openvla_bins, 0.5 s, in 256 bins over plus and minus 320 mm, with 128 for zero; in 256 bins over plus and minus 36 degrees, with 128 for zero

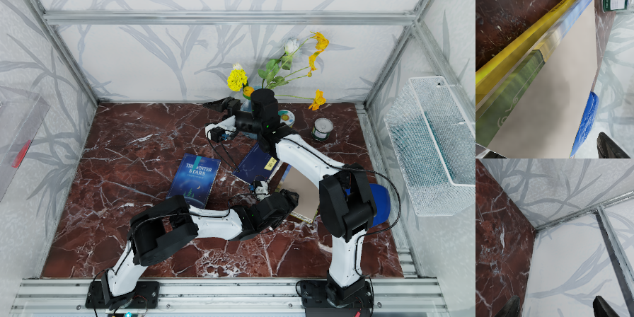R -87 -126 829, -93 -20 30, 0 -84 -55, 57. L 168 144 924, 63 -17 75, 45 -71 -54, 69. Camera 921, 0 -52 -85

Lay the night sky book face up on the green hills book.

128 128 128 128 128 128 158 124 130 104 142 127 146 191
